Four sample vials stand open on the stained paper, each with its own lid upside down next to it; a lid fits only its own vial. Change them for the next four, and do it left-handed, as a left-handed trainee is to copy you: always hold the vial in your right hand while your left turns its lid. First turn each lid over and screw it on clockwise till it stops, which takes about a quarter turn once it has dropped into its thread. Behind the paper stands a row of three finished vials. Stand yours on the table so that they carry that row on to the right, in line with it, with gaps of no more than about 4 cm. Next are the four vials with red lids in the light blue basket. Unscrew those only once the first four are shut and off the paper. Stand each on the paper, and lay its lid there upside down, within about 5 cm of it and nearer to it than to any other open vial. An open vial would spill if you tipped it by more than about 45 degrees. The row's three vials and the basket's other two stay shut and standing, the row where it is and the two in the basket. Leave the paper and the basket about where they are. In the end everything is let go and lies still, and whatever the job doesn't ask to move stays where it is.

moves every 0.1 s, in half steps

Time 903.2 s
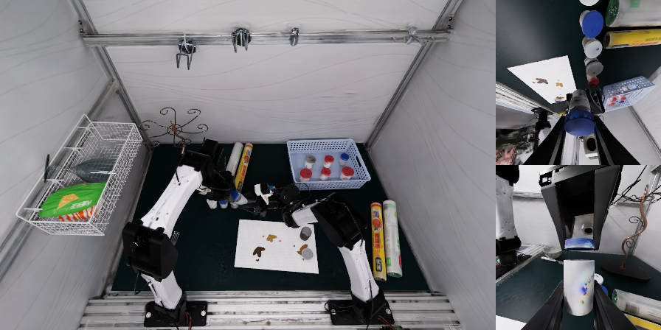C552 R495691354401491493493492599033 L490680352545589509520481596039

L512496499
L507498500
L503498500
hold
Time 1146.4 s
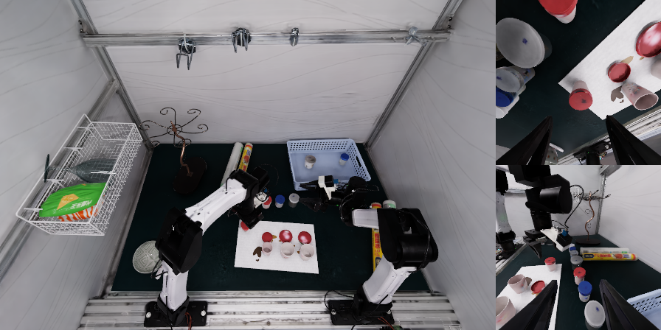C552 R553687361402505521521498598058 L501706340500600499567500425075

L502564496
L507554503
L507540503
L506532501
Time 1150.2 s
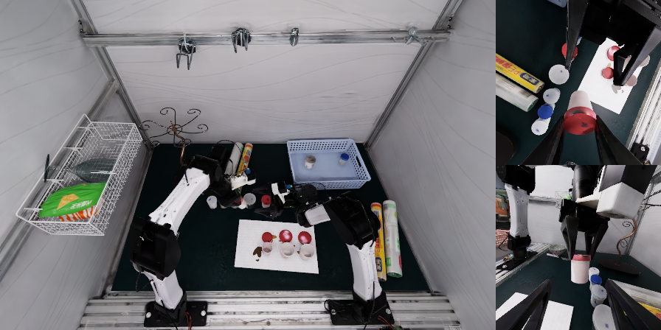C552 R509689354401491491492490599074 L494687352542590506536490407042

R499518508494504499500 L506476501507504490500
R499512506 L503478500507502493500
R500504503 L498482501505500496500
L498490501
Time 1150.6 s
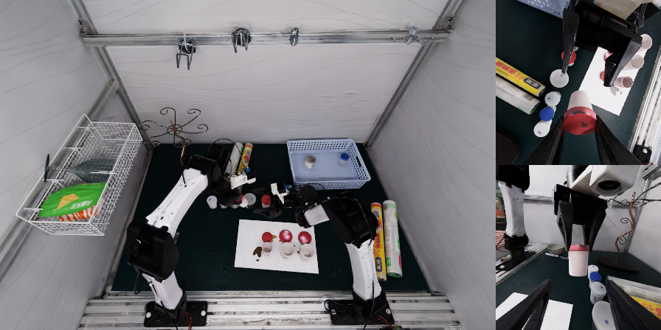C552 R509691354401491493494492599074 L495684352546589508534492406042

hold
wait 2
R486504498
R470506497
R452506495
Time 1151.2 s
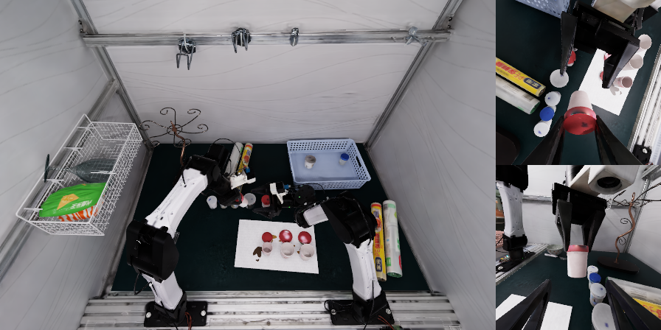C552 R507691355401490493494492599074 L495684351546589508534491406041

R441508493
R443506496
R448506500
R461506504
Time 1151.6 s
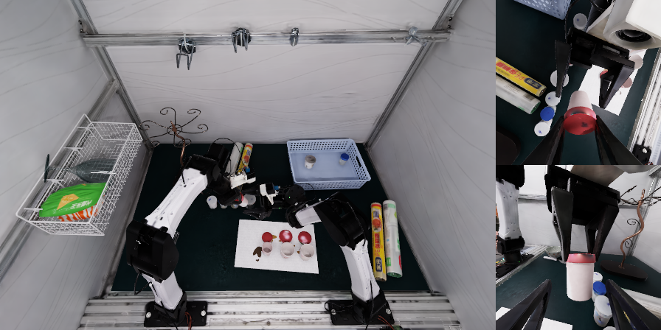C552 R498690353401490492493492599074 L495684352546588509534492406041

R471506504 L498504501
R482508503 L498504501
R491508501 L498504501
R494508499 L498504501
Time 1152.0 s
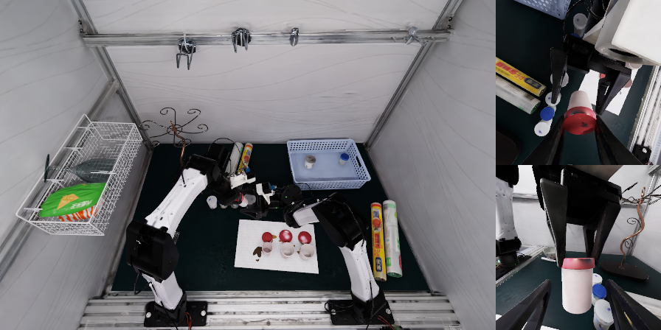C552 R496691354401490493494492600074 L495684352546588509534492406041

R496508498 L498504501
R495508496 L498504501
R495506496
R495506496
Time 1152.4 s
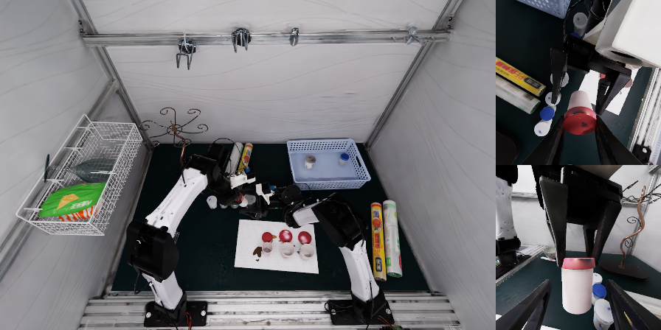C552 R496691354401491493494492600074 L495684352546589508534491406041

R498504497
hold
hold
hold
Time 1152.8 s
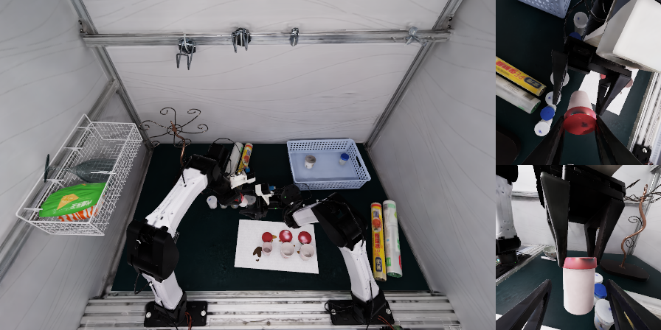C552 R495691354401491493494492599074 L494684352545589508534492406041

R500500500500498500460
R500500500500498500460
R500500500500498500465
R502498499500498500486
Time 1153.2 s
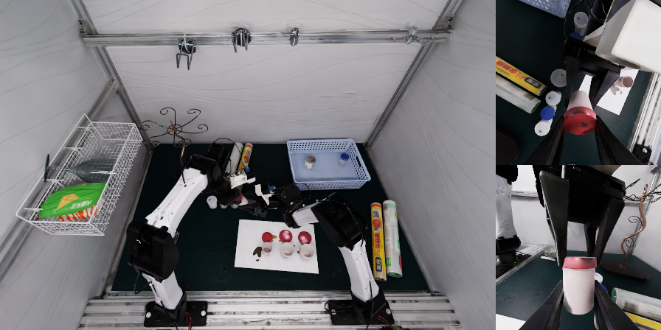C552 R495692354401491493494492599036 L494684352545589509534492406041

R502498499500498500488
R502498499500498500488
R502498499500498500488
L502500499482468496500
L502500499464434491500
L502500499450408489500
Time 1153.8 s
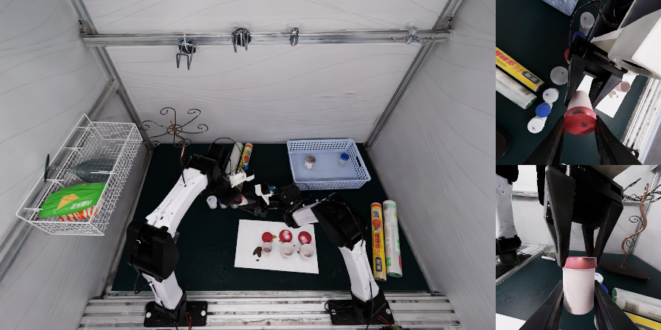C552 R495692354401491493493492599036 L494684352545589508549483414041

L502500499443392486500
L503500500441386486500
L503500500438382486500
L503500500438380486500
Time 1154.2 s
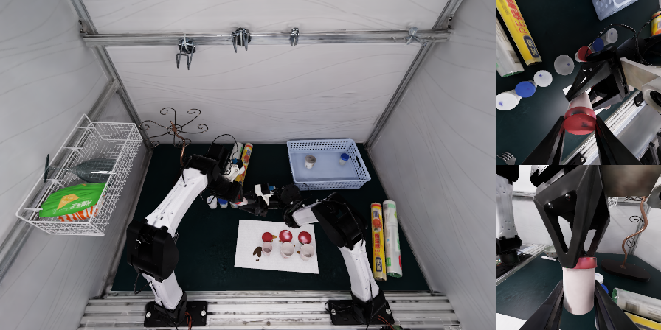C552 R495692354401491492493492599036 L494684352545589508583462459041

L503500500437380484500
L503500500437380484500
L503500500437380484500
L503500500455412488500
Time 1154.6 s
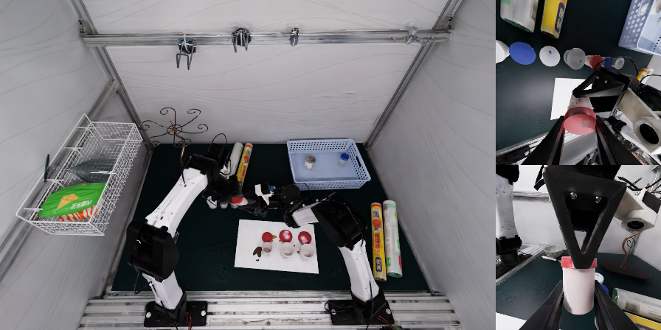C552 R495692354401491492493492599036 L494684352545589508587454521041

L503500500471444491500
L500498500485472496500
L500494500493486497500
L496486498496494498500
